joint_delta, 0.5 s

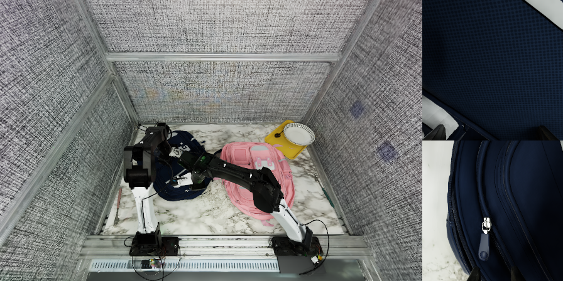R joints 59 135 121 -61 -5 -44, 253 151 78, 6 27 -96, 97 22 12, 26. L joints 2 125 98 -61 11 105, 423 281 44, 3 -19 -98, -97 23 -7, 76. Camera -127 65 886, 64 0 -77, 0 -100 0

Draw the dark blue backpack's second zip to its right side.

R508504466542503508501 L496530485502522510501
